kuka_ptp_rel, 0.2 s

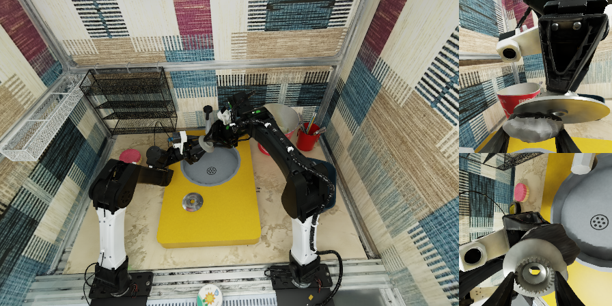R joints 25 110 113 -55 -35 35, 402 -15 272, 22 73 -64, 12 -67 -73, 41. L joints -19 124 66 87 56 -14, 427 11 237, 21 -94 27, -95 -25 -16, 45. Camera -147 -75 853, 64 -1 -77, -4 -100 -2

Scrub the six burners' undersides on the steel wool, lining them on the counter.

R: PTP_REL {A1 -0.91, A2 0.60, A3 2.30, A4 -1.28, A5 -0.36, A6 -0.69}
R: GRIP(28.2)
L: PTP_REL {A1 -0.04, A2 -0.15, A3 0.04, A4 -0.24, A5 -0.40, A6 -0.03}
L: GRIP(40.5)
